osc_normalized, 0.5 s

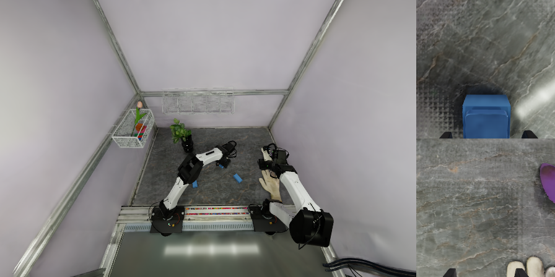R 287 -319 140, 62 6 -78, 9 -100 0, 47. L 339 -67 25, 18 -14 -97, -62 -78 0, 54. Camera -117 55 900, 63 0 -78, -1 -100 0

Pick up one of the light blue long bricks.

[0.000, 0.000, 0.000, 0.000, 0.000, 0.000, -0.03, -0.002, 0.001, 0.001, 0.000, 0.000, 0.000, -0.15]
